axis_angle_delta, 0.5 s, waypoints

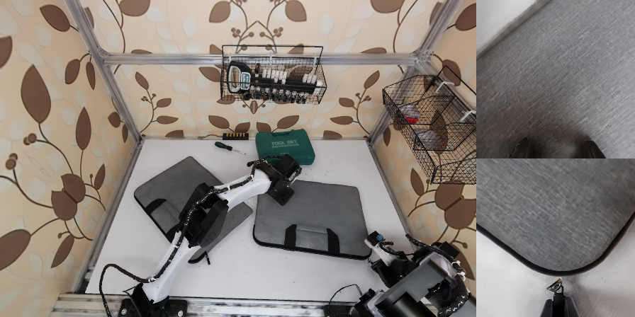R 146 -393 23, 34 21 -92, 51 -86 0, 8. L 394 -109 46, 27 -31 -91, -72 -70 2, 41. Camera -100 30 853, 64 4 -76, 3 -100 -2

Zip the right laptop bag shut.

right position: 2.5 -2.7 -0.3; rotation: -0.02 0.04 1.00 14.7; gripper: 0.0
left position: -1.4 1.4 -2.2; rotation: 0.74 0.67 -0.04 2.5; gripper: 4.0
